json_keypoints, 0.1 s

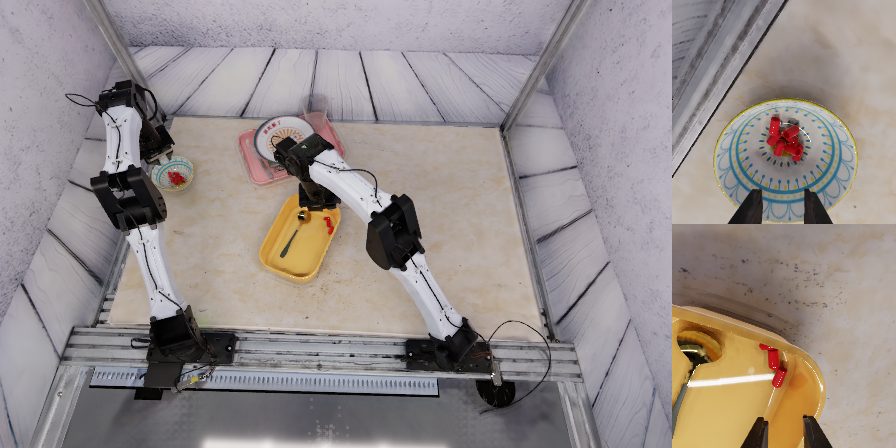R 355 -1 104, 13 -17 -98, 6 -98 18, 19. L 494 464 109, 16 5 -99, 60 -80 6, 22. Camera -165 -37 951, 48 1 -87, 3 -100 1
{"right": {"points": [339.7, 19.1, 221.5, 353.7, 17.9, 100.7, 356.0, -20.1, 107.6]}, "left": {"points": [474.7, 457.8, 227.6, 506.5, 447.4, 110.5, 481.2, 480.9, 108.2]}}

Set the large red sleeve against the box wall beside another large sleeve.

{"right": {"points": [337.3, 18.7, 215.2, 347.6, 13.5, 94.3, 350.1, -23.4, 102.0]}, "left": {"points": [474.7, 457.9, 227.6, 506.7, 447.1, 110.5, 481.0, 481.2, 108.2]}}
